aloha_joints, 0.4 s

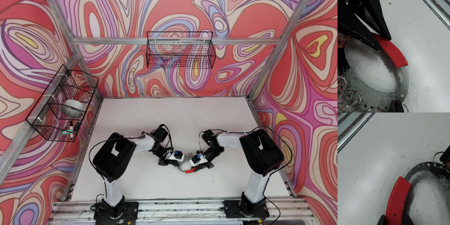R joints 25 108 53 -46 -50 -99, 186 -81 27, -40 66 -64, 87 49 -5, 18. L joints -34 107 56 -28 50 76, 206 15 40, -32 -71 -63, -91 40 2, 1. Camera -118 59 880, 63 0 -77, -1 -100 0
[-0.592, 1.861, 0.971, -0.493, 0.878, 1.324, 0.01, 0.435, 1.887, 0.932, -0.796, -0.878, -1.725, 0.19]

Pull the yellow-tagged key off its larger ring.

[-0.581, 1.871, 0.958, -0.483, 0.838, 1.321, 0.17, 0.437, 1.911, 0.956, -0.765, -0.893, -1.741, 0.00]
